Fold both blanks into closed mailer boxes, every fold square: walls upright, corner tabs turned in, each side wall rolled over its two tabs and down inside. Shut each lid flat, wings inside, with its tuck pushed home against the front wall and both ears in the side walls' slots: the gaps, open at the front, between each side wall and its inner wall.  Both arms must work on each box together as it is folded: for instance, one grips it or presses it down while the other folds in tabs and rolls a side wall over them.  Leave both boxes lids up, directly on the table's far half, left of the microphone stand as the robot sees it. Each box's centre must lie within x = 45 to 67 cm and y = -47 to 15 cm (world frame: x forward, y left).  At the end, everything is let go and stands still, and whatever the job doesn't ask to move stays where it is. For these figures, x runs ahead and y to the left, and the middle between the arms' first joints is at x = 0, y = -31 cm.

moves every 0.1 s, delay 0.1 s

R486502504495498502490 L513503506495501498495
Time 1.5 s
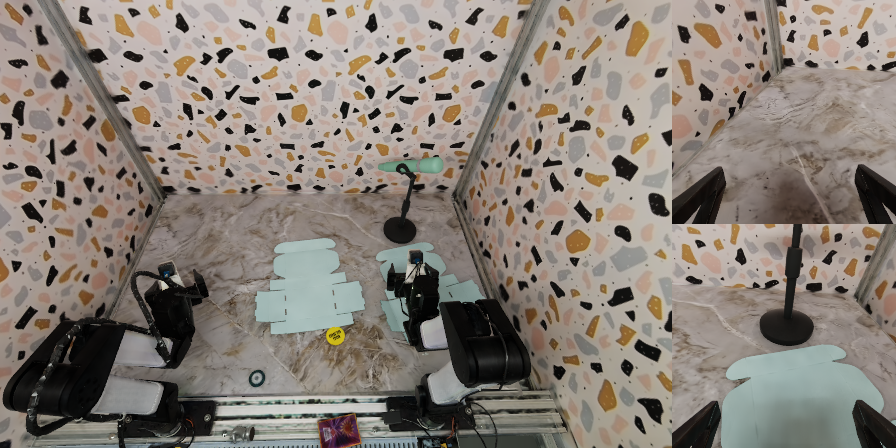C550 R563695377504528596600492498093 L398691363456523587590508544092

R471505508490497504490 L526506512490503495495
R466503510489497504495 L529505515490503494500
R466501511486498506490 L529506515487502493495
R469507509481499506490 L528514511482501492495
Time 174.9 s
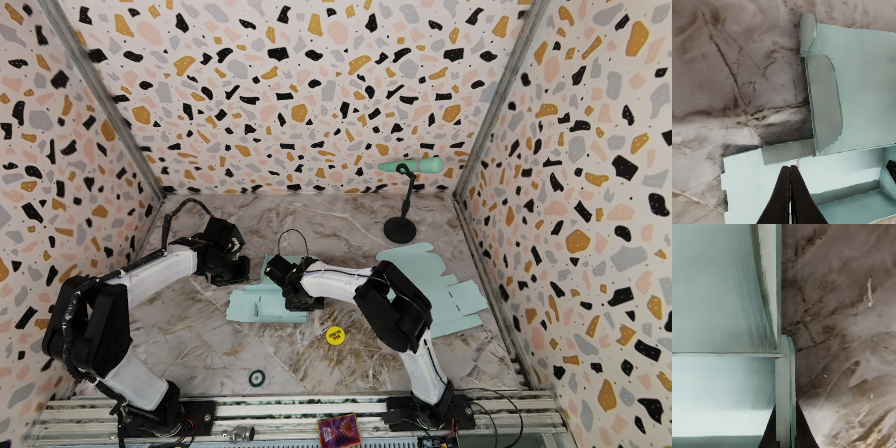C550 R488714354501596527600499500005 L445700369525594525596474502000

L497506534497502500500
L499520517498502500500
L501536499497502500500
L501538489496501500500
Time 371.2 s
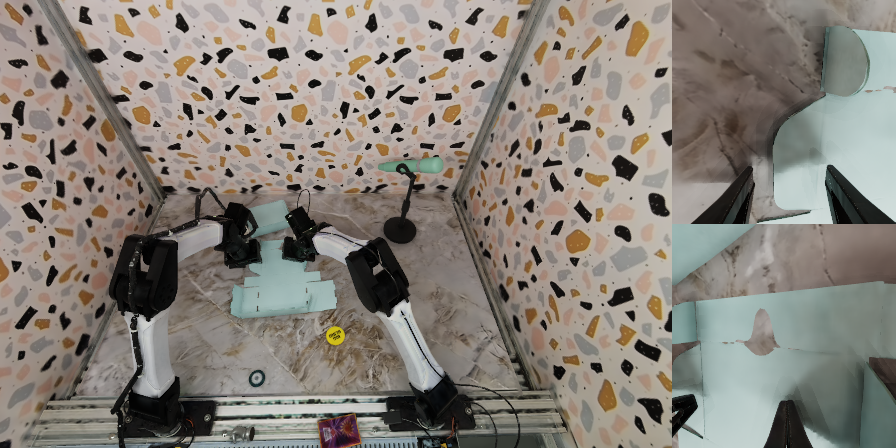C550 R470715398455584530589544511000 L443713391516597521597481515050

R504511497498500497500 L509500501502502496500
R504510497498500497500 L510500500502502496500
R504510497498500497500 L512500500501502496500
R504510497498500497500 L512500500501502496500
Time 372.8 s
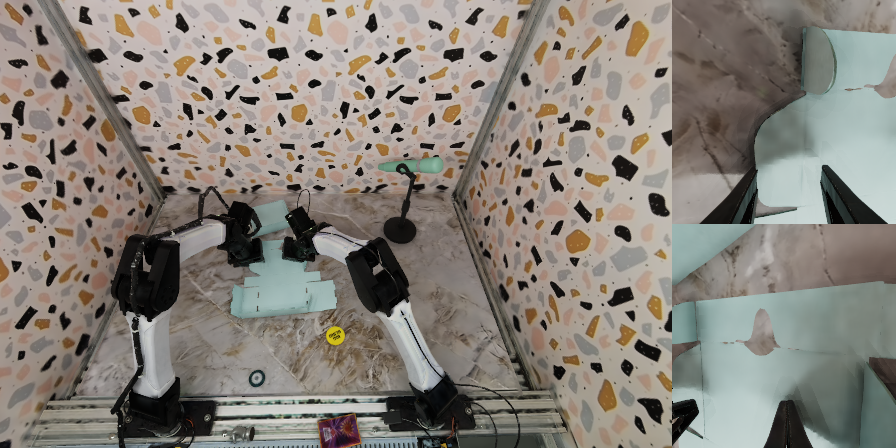C550 R470715398455584530589544511000 L446712391516596521597481514043

R504510497498500497500 L511488502502501497495
R504510497498500497500 L510488502502501497500
R504510497498500497500 L507490502502501497500
R504510497498500497500 L504492502502501497500
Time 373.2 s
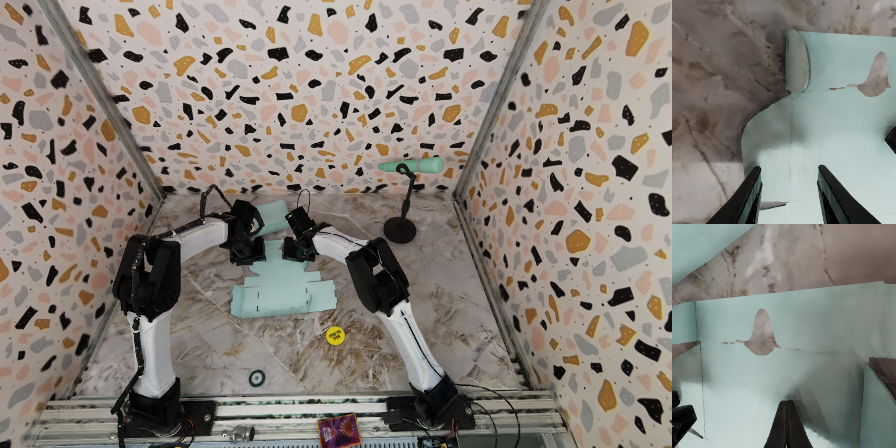C550 R470715398455584530589544511000 L448710391517596521597480513039

R504511497498500497500 L503493502502501497500
R504510497498500497500 L503492502502501497500
R504510497498500497500 L503493502502501497500
R504510497498500497500 L503493502502501497500
R504510497498500497500 L503493502502501497500
R504510497498500497500 L503493502
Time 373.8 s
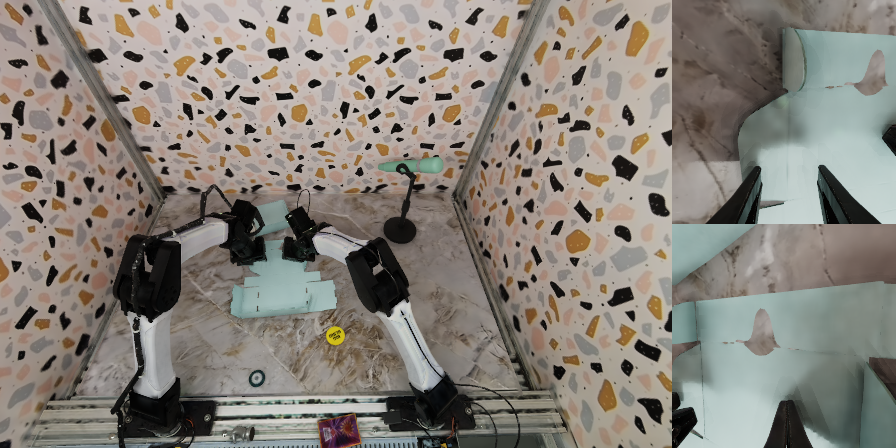C550 R470715398455584530589544511000 L448710391518596520597479513039

R504510497498500497500 L502493502
R504510497498500497500 L501494502
R504510497498500497500 L501494502
R504510497498500497500 L500496501
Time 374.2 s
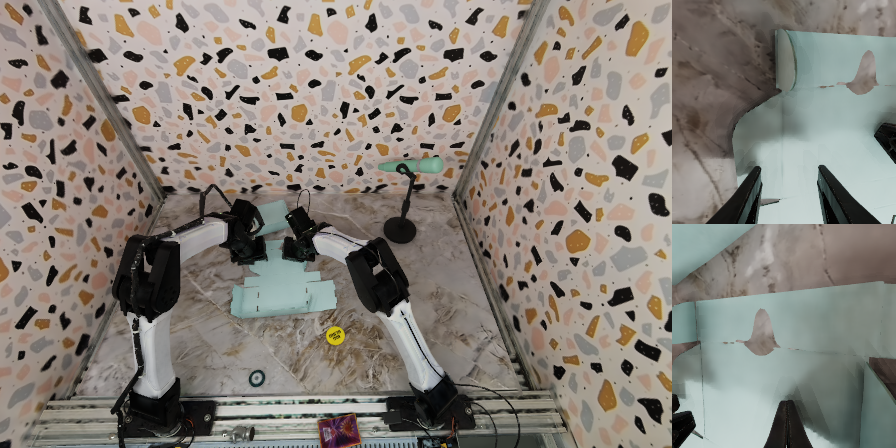C550 R470715398455584530589544511000 L449709391520596522597477512039

R504510497498500497500
R504510497498500497500
R504511497498500497500 L500502499
R504510497498500497500 L499502499
R504510497498500497500 L499502499
R504511497498500497500 L499502499
R504510497498500497500 L499502499
R504510497498500497500 L500502499
R504510497498500497500 L499502499
R504510497498500497500 L500502499
R504511497498500497500 L495501499499500498500
R504510497498500497500 L491501499499500495500
R504510497498500497500 L487500499499500493505
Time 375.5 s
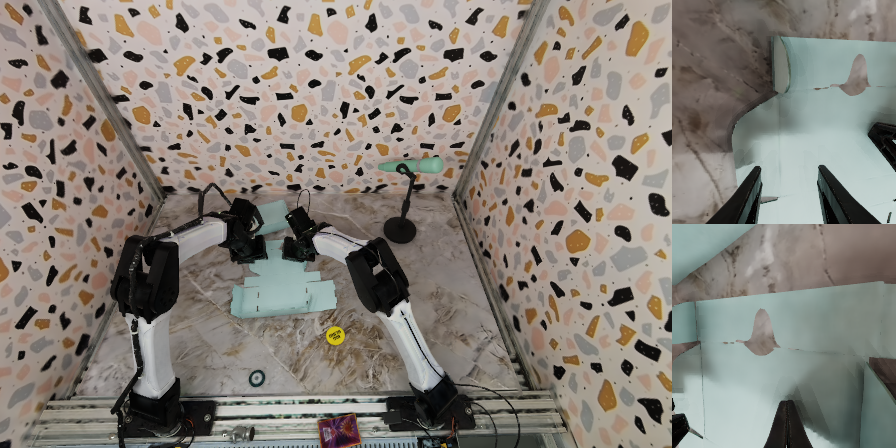C550 R470715398455584530589544511000 L448709391521595522596476512039

R504510497498500497500 L486497500499500491505
R504510497498500497500 L488494501500501490506
R504510497498500497500 L491493501500503489500
R504510497498500497500 L496494500500503492500
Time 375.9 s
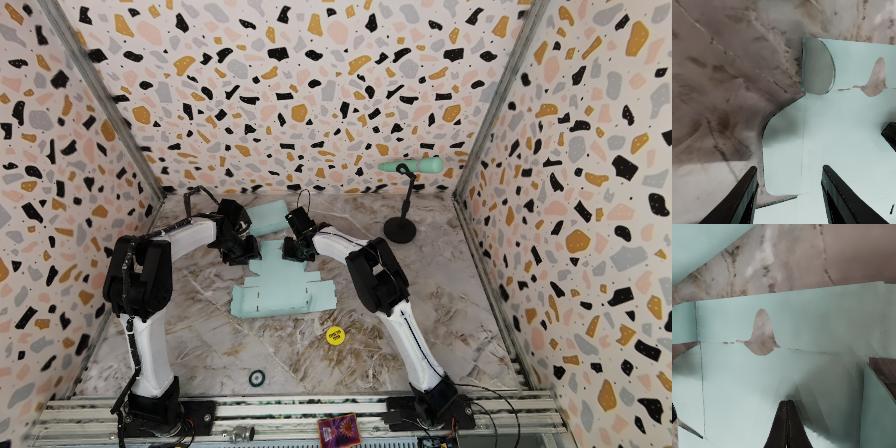C550 R470715398455584530589544511000 L442709391528594521594469514046

R504510497498500497500 L500496500500502495500
R504510497498500497500 L505503499500502497500
R504510497498500497500 L505509499
R504510497498500497500 L505512499
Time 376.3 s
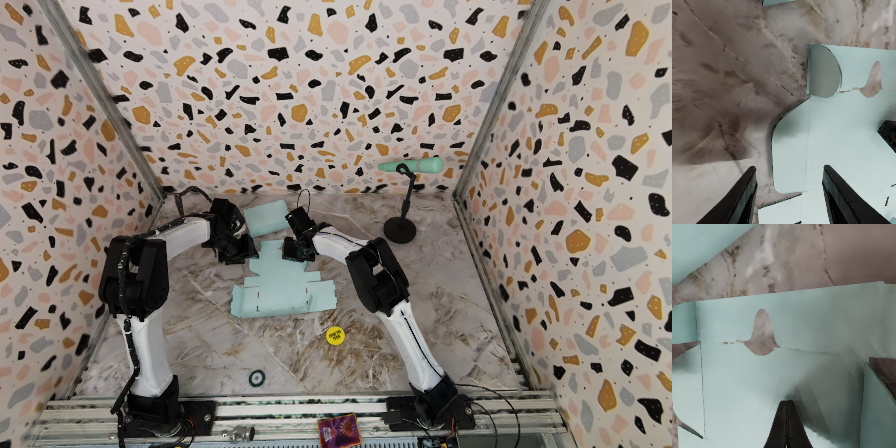C550 R470715398455584530589544511000 L441709392531593521593466513046

R504510497498500497500 L505512499
R504510497498500497500 L505510500
R504511497498500497500 L505509500
R504510497498500497500 L504508499
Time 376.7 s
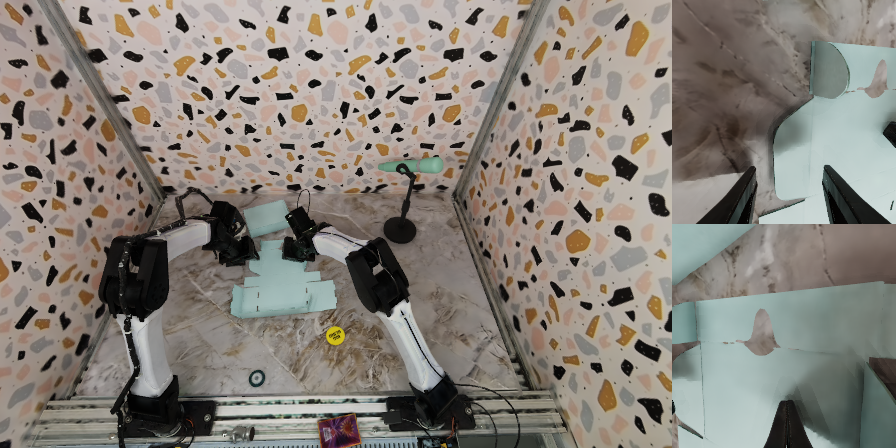C550 R470715398455584530589544511000 L442710392532592522593465512046

R504510497498500497500 L507508499
R504510497498500497500 L510509498
R504510497498500497500 L512509498
R504510497498500497500 L513509499
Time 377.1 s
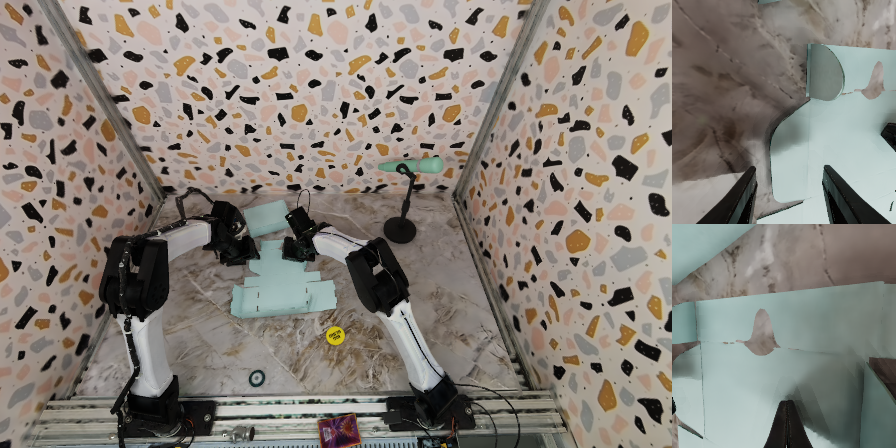C550 R470715398455584530589544511000 L443710392532592522593465511046

R504510497498500497500 L512509500
R504510497498500497500 L510509500
R504510497498500497500 L508509501
R504510497498500497500 L506509502
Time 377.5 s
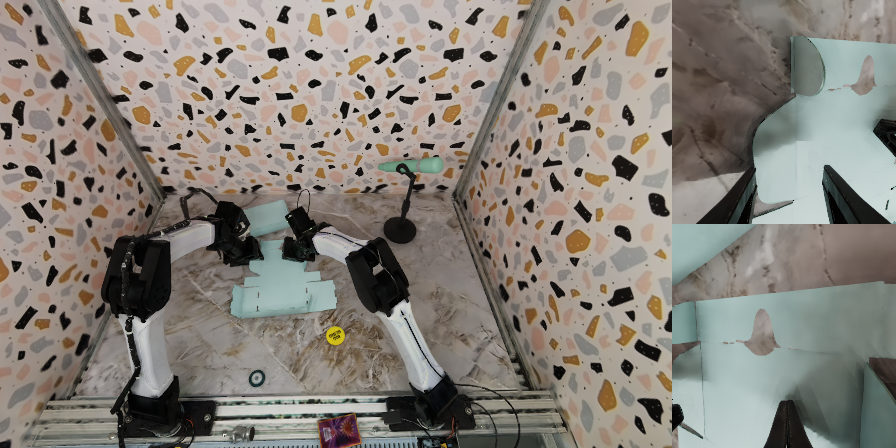C550 R470715398455584530589544511000 L445710391533592522593465510046

R504510497498500497500 L504509502
R504510497498500497500 L504509502
R504510497498500497500 L504509502
R504510497498500497500 L503509502
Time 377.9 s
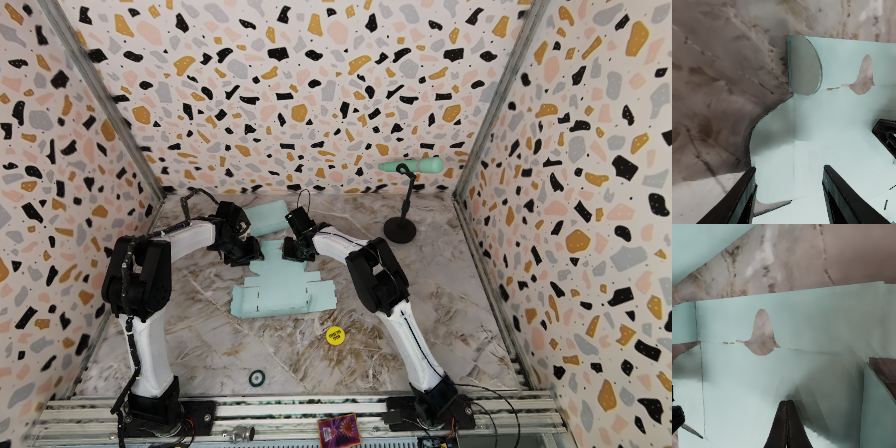C550 R470715398455584530589544511000 L446710391533592522593465511046

R504510497498500497500 L503508502
R504511497498500497500 L502504502
R504511497498500497500 L502501502
R504510497498500497500 L502502500
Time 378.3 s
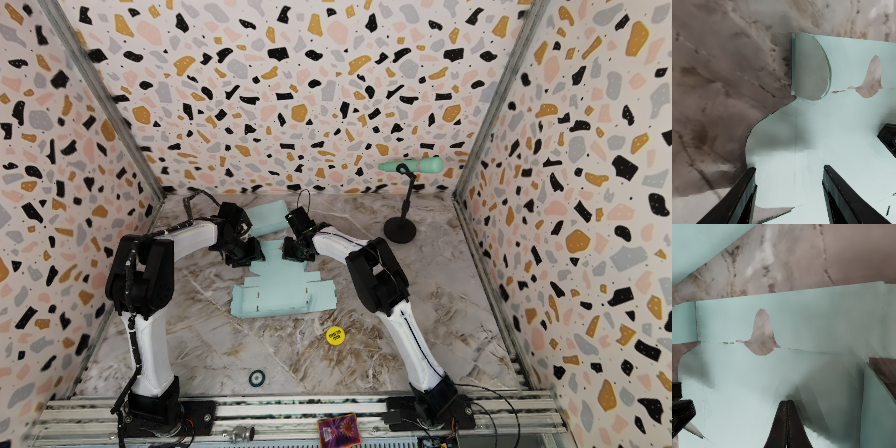C550 R470715398455584530589544511000 L446712392533592521593465512046

R504510497498500497500 L501502500
R504510497498500497500 L501502499
R504510497498500497500 L501502499
R504510497498500497500 L501502499
R504511497498500497500 L501502499
R504510497498500497500
R504510497498500497500 L501502499
R504510497498500497500 L501502499
R504510497498500497500 L501492499
R504510497498500497500 L501482499
R504510497498500497500 L498486498497501503500
R504510497498500497500 L493491497495501507500
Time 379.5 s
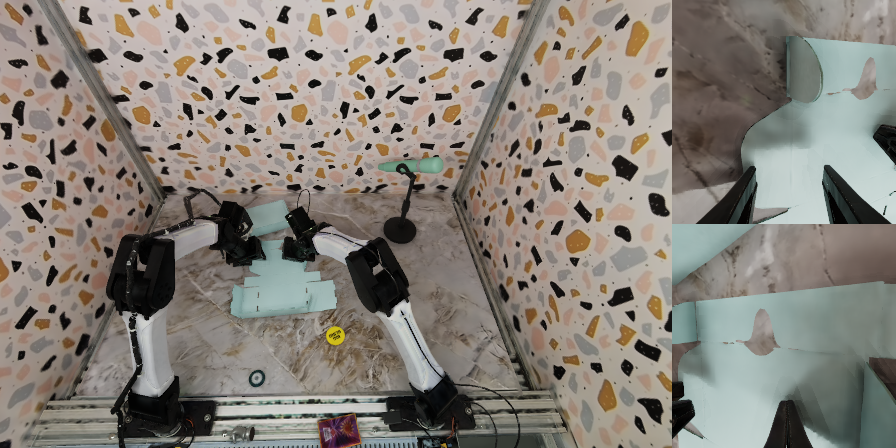C550 R470715398455584530589544511000 L447710393533592520593464511046

R504510497498500497500 L487497494493501511500
R504510497498500497500 L483502490491501514500
R504511497498500497500 L481501489490501516500
R504510497498500497500 L479498489490501517500
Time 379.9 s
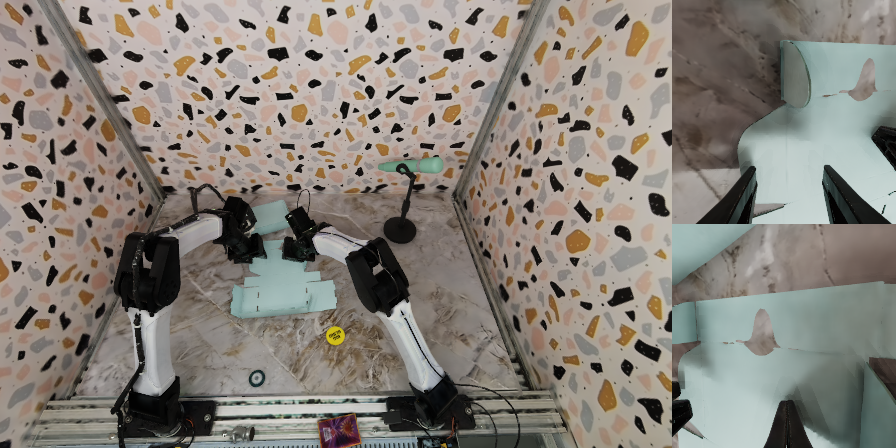C550 R470715398455584530589544511000 L447711393526596514595472512046

R504510497498500497500 L481497490493501513500
R504510497498500497500 L483496490495501510500
R504510497498500497500 L485502490496500507500
R504511497498500497500 L488507493497500506500
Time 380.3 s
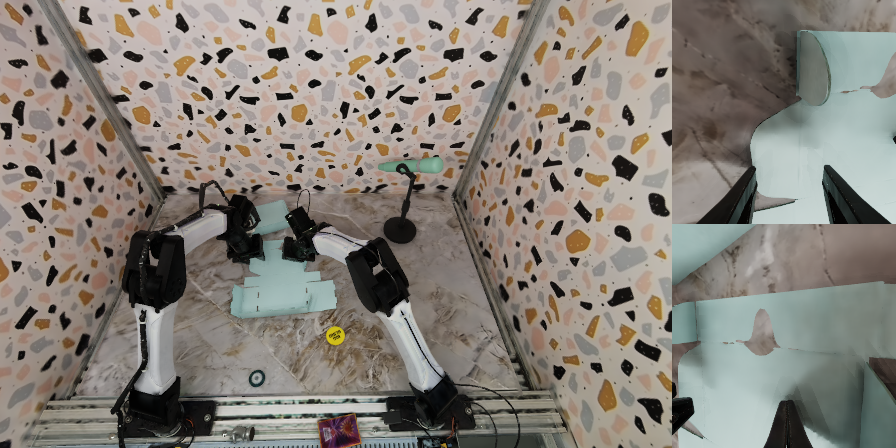C550 R470715398455584530589544511000 L445711392519598509597480512046

R504510497498500497500 L489506495498500505500
R504510497498500497500 L490505496499500504500
R504510497498500497500 L491502496500500504500
R504510497498500497500 L491502496500500504500
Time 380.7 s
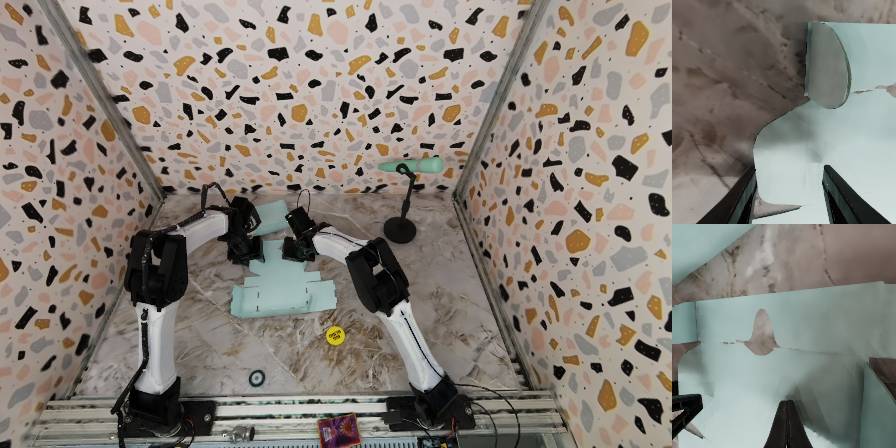C550 R470715398455584530589544511000 L445713392518598509597481512046

R504510497498500497500 L491503494499500504500
R504510497498500497500 L490504494499500504500
R504510497498500497500 L490505494499500504500
R504510497498500497500 L490505494499500504500
R504510497498500497500 L490505494498500504500
R504510497498500497500 L493505494499500504500
R504510497498500497500 L496504495499500504500
R504510497498500497500 L497504495498500504500
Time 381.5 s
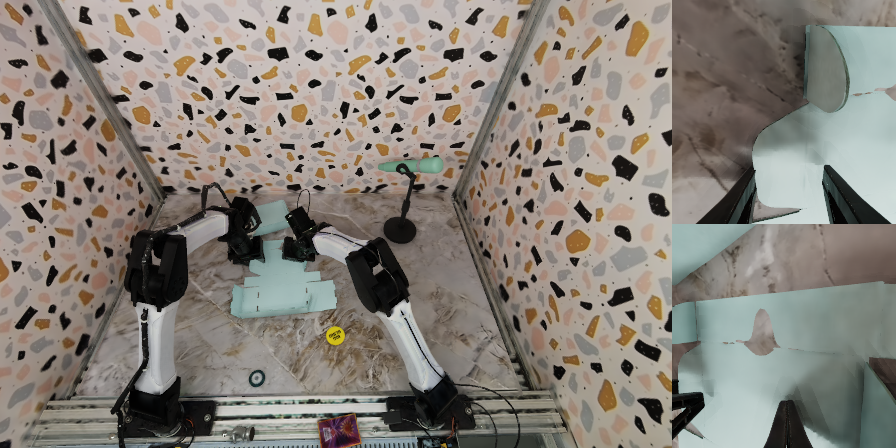C550 R470715398455584530589544511000 L445714392518598509598481512046

R504510497498500497500 L500504495498500503500
R504511497498500497500 L502504496498499502500
R504510497498500497500 L503504496498499502494
R504510497498500497500 L505504496498499501494
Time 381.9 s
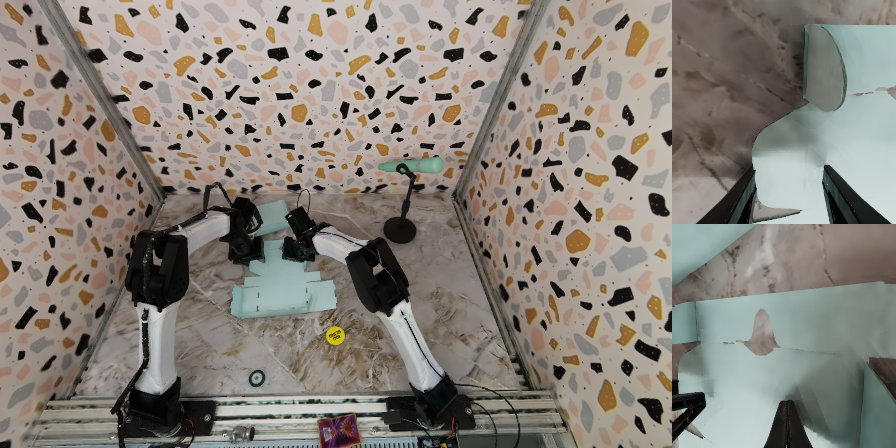C550 R470715398455584530589544511000 L445714392516598509598483511044

R504510497498500497500 L504503496
R504510497498500497500 L504503496
R505510497498500497500 L504503496
R504510497498500497500 L505503496
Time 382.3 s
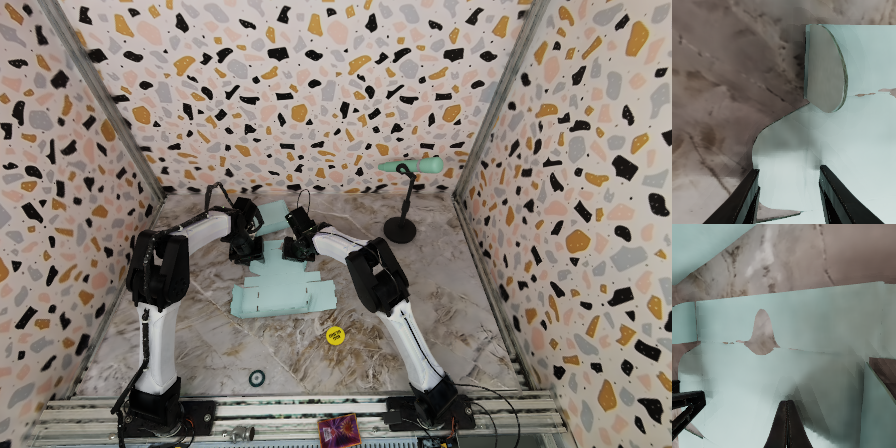C550 R470715398455584530589544511000 L445714392514599510598485512041

R504510497498500497500 L505503496
R504510497498500497500 L504503496
R504510497498500497500 L504503496
R504510497498500497500 L504503496
R504510497498500497500 L504503496
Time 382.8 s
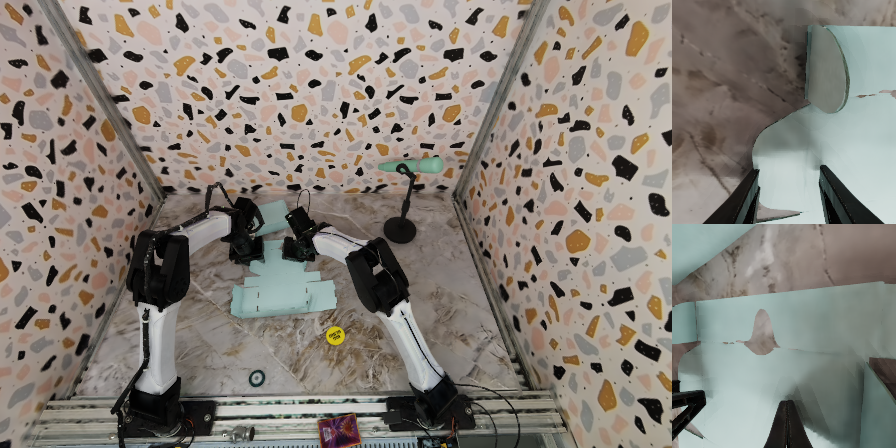C550 R470715398455584530589544511000 L445714392514599509598485513041

R504510497498500497500 L504503496
R504510497498500497500 L504502496
R504510497498500497500 L504503496
R504510497498500497500 L504502496
R504510497498500497500 L504503496
R504510497498500497500 L504502496
R504511497498500497500 L505502496
R505510497498500497500 L506502497
R504510497498500497500 L506501497
R504510497498500497500 L506500497
R504510497498500497500 L506499497
R504510497498500497500 L506497496
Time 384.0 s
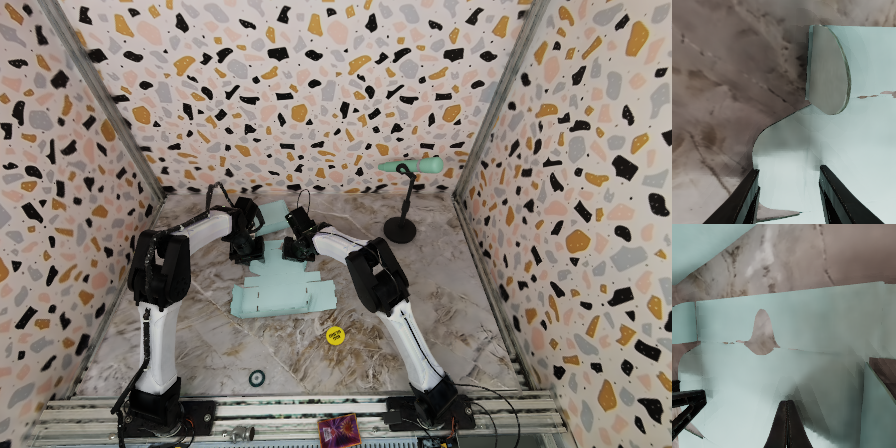C550 R470715398455584530589544511000 L445714392513599509598486513041

R504510497498500497500 L506496496499501498495
R504510497498500497500 L505494496499501498495
R504510497498500497500 L506492497
R504511497498500497500 L508490497499502497500
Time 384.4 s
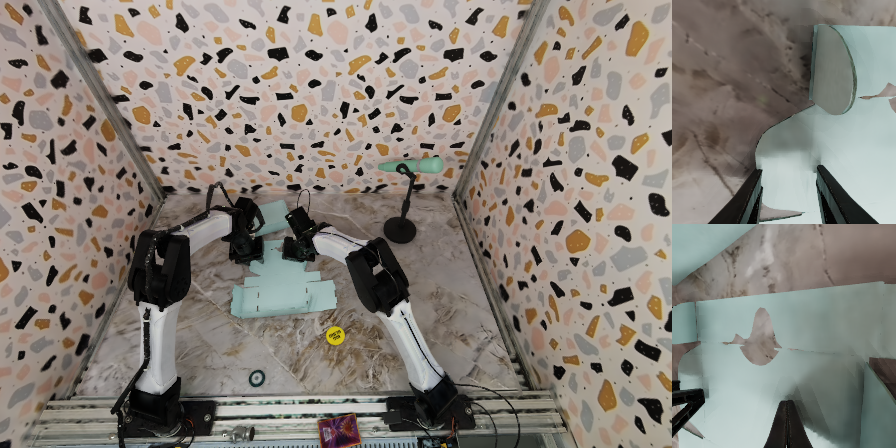C550 R470715398455584530589544511000 L445714392512599509598487513037

R504510497498500497500 L509487497499501497500
R504510497498500497500 L510486497499501497500
R504510496498500497500 L510486497500501497500
R504510496497500497500 L510486498500502497500
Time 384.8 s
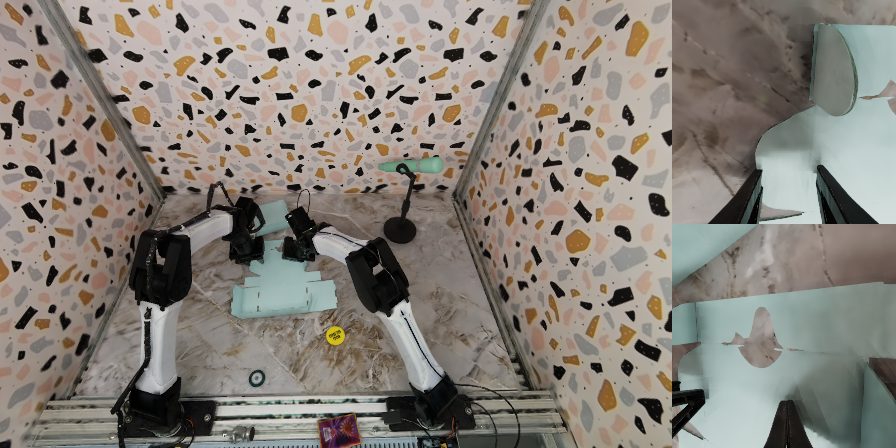C550 R470715398455584530589543511000 L445714392512599507598487514037

R504511496497500497500 L509486498501502497500
R504510496497500498500 L509486499501502497500
R504510495497500498500 L509486499501502497500
R504511495497500498500 L508486499501502497500
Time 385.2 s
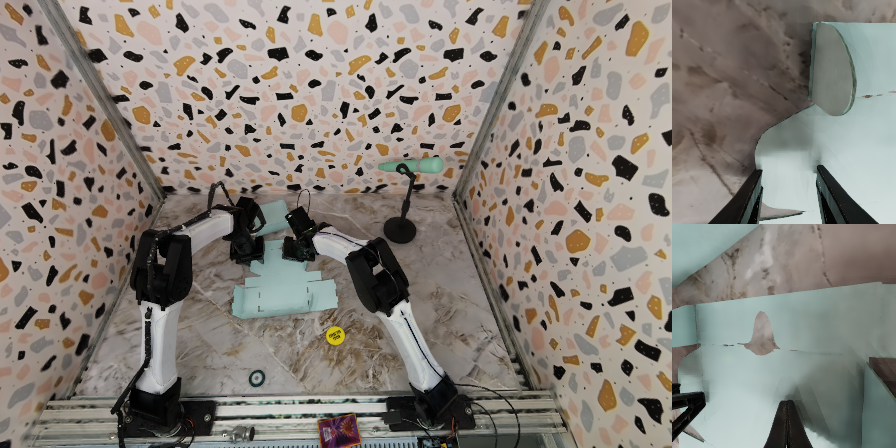C550 R470715398456584530590543511000 L445714391511599507598488514037

R504511495497500498500 L508486500502501496500
R504511494496500498500 L506488501502501497500
R503510494496499498500 L505489502502501497500
R503510494496499498500 L504489502502500497500
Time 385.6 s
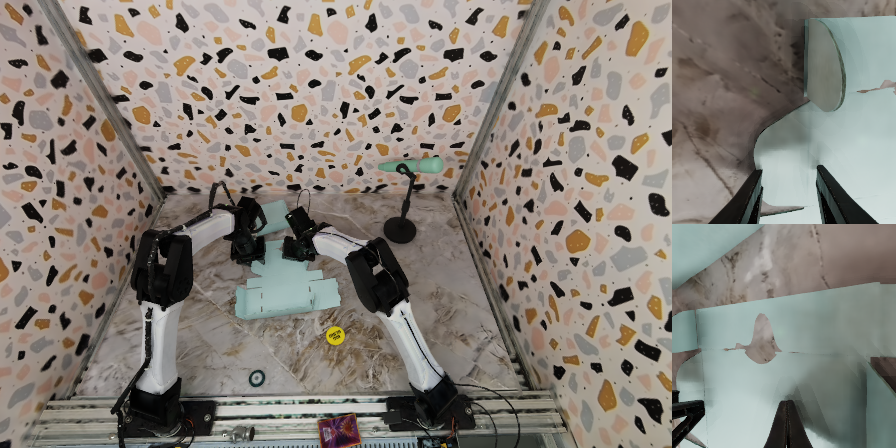C550 R471715399456584531590543511000 L446713391512599506598488513037

R503510493496499498500 L504489502502500497500
R503510493496499498500 L504490502502500497500
R503510493496499498500 L493493505503499502500
R503510494496499498500 L482497508503497505500
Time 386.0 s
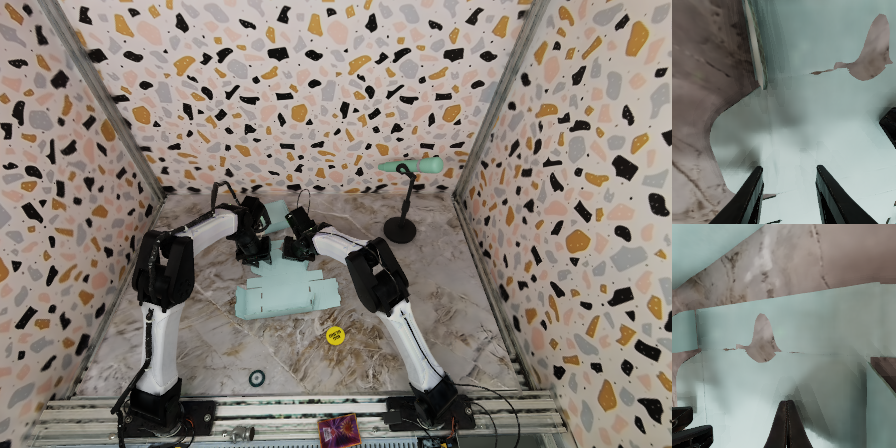C550 R471715399456584531590543511000 L453711389520598505598480509036

R503510493496499498500 L479501507502496506500
R503510493496499498500 L481503506502497506500
R503510493496499498500 L487503504502498505500
R503510494496499498500 L494503502501500504500
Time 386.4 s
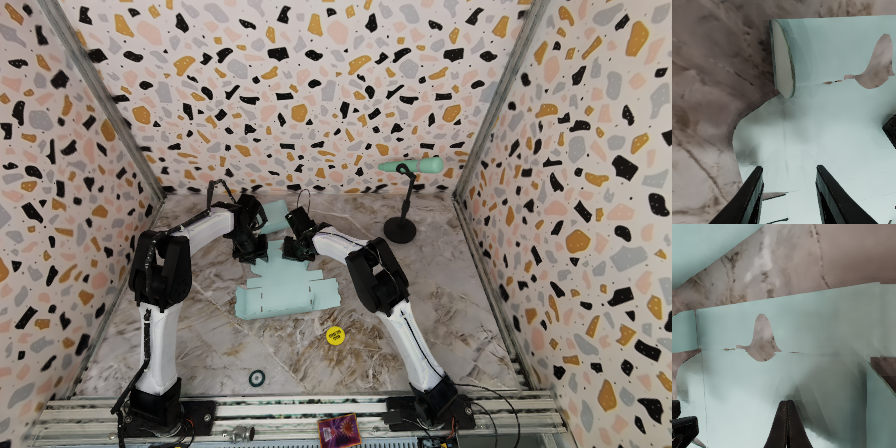C550 R471715399456584531590543511000 L449710391516598507598483512036

R503510494496499498500 L498502500
R503510494496499498500 L500502498
R503510493496499498500 L501502498
R503510493496499498500 L501502498
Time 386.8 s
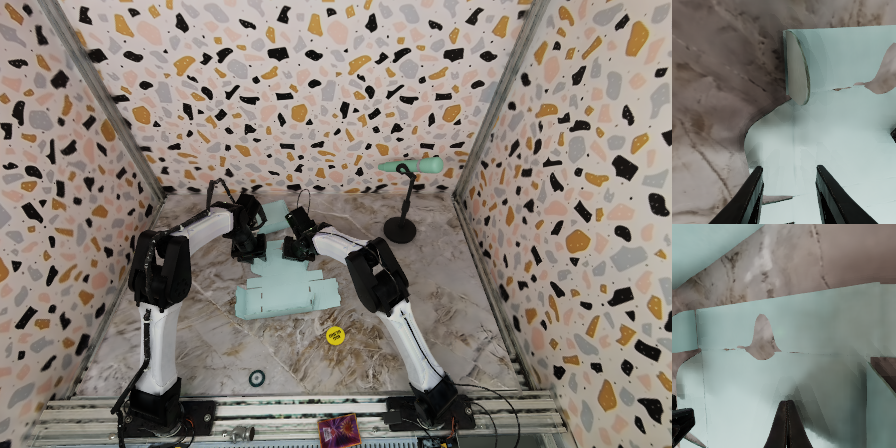C550 R471715399456584531590543511000 L448710391515599508598484512036

R503510493496499498500 L501501498
R503510493496499498500 L501502498
R503510493496499498500 L501502498
R503510493496499498500 L500502498
R503510493496499498500 L500502499
R503510493496499498500 L500501499
R503510493496499498500 L502487496502498498491
R503510494496499498500 L505472493503497497491
R503510494496499498500 L506466493505496496495
R503510494496499498500 L510465493507495494492
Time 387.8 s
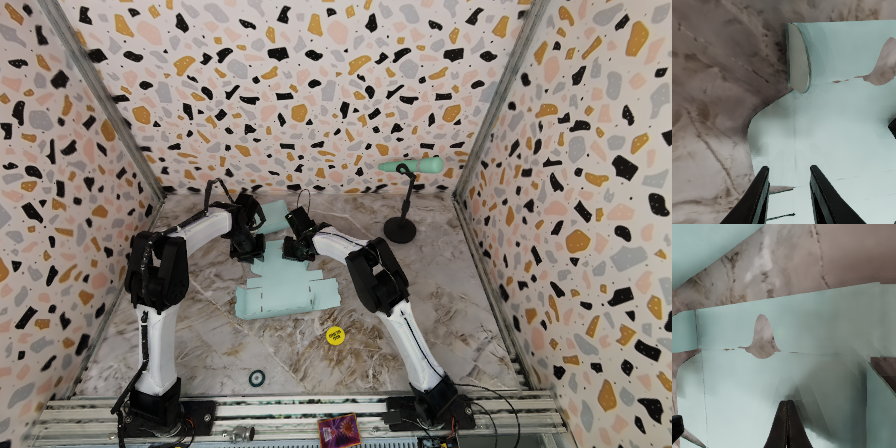C550 R471715399456584531590543511000 L448705390516598511598483513028

R503510493496499498500 L512474487506494493492
R503495493496499498500 L516487479505495492492
R503480493496499498500 L520494476507495490495
R503478494496499498500 L519497483506496491500
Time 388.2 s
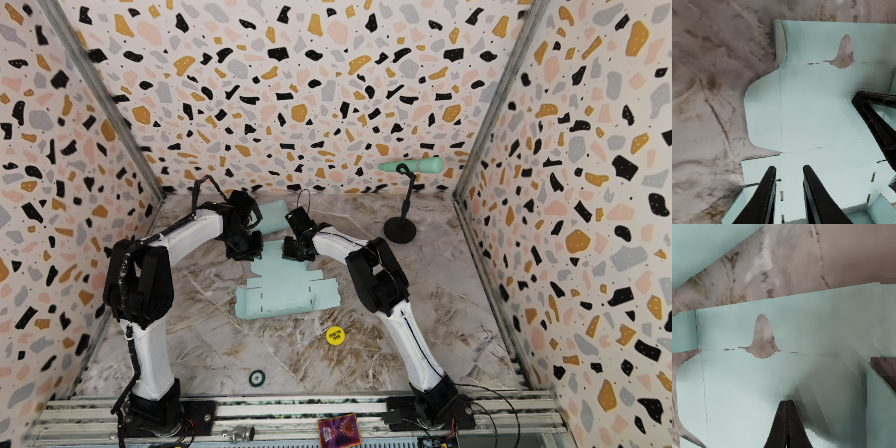C550 R471715398456585531590543510000 L450699382519597517596478516016

R509469494498499495514 L520498486509496489500
R512460496501498494509 L522499489511495488500
R517453499505496491515 L523502482511495487493
R521447499507495488508 L526498483512496486493
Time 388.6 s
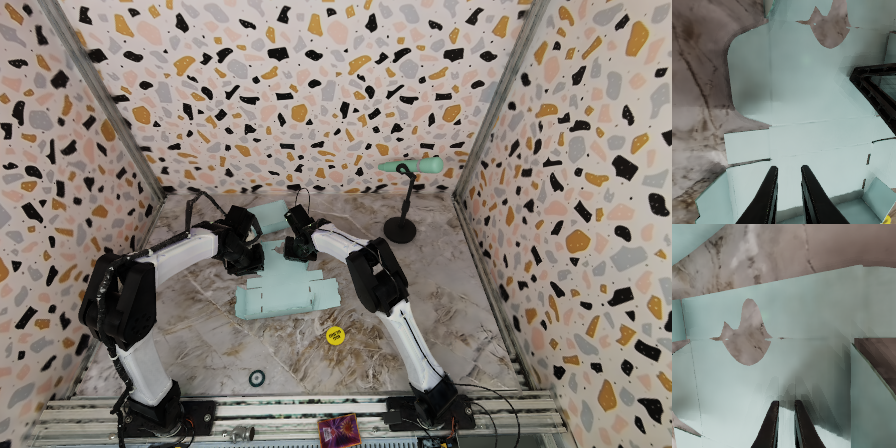C550 R474715396463589526593535509012 L453701373525594523594471517012

R516450501509495487512 L527496486514496485495
R510453502511496487507 L526496487514495485500
R505453505513496489510 L525496490514495484494
R502455505513496490507 L523495494514495484500
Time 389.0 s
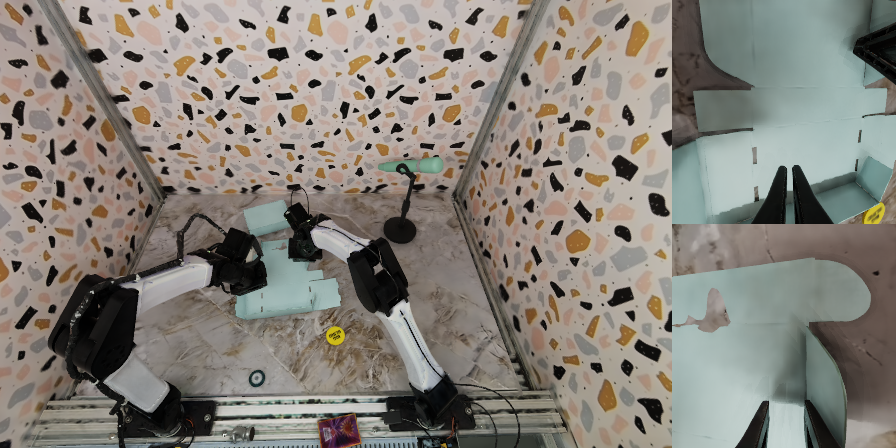C550 R481714395479594527598518512027 L459703363533588533590460516000

R503457504513497490509 L518499503511496487500
R505457506513498490506 L514504510508497490500
R506459507513499489509 L513511511506498493500
R506458508513499489506 L512520506504499495500
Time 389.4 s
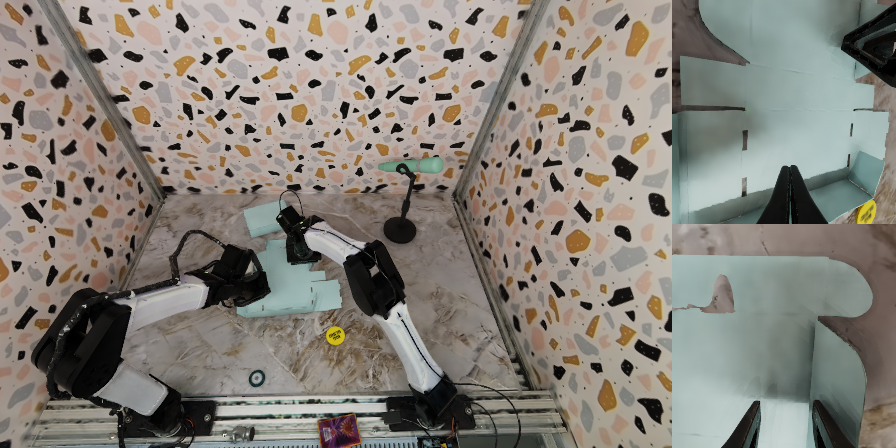C550 R483713393493595532599502516039 L461704361539582541586452515000

R505460508513499489509 L511525502502499496500
R506464507512499489506 L510523502501499497500
R504468507510499493500 L508516506503499497500
R501470507508499497500 L508512509503499497500
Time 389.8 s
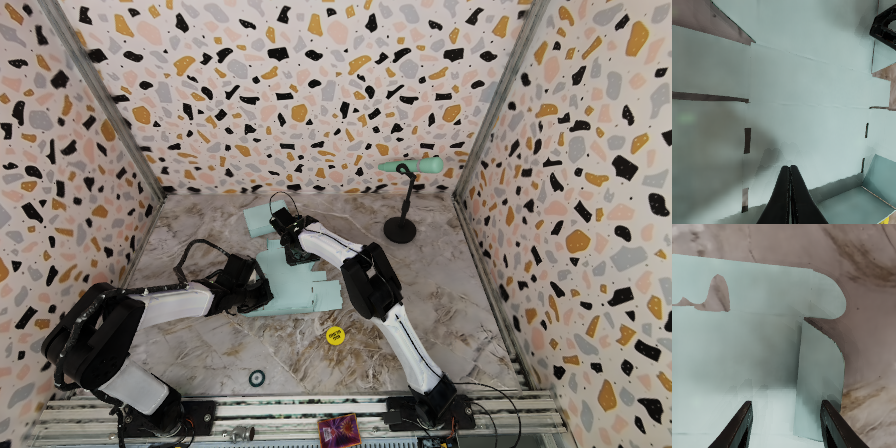C550 R485710393505592538598488517047 L462711359540582541586451515000

R499470508507499500500 L505515507503499498500
R497470508506499502500 L504518505
R496476508506499503500 L503515504
R495483508505499503500 L504509505
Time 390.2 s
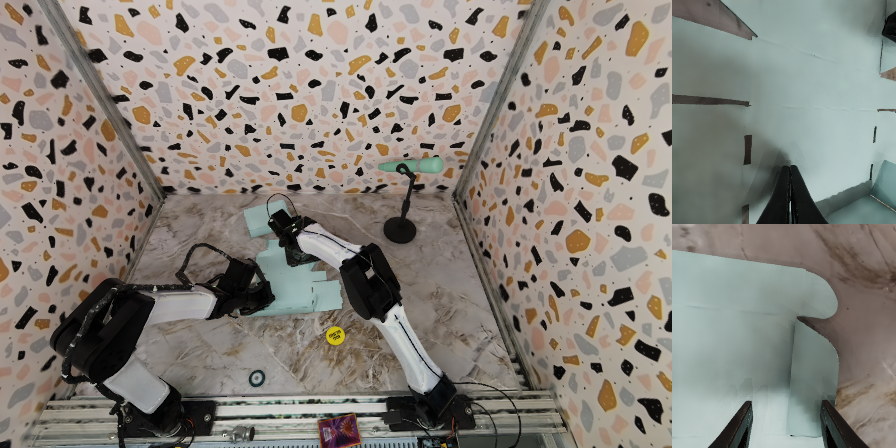C550 R486710393507592539597485517047 L463714360541580543585449514000

R495490508505500503500 L502510502
R495495509505500504500 L502510501
R495496508505500503500 L501510501
R495499506504500503500 L501510501
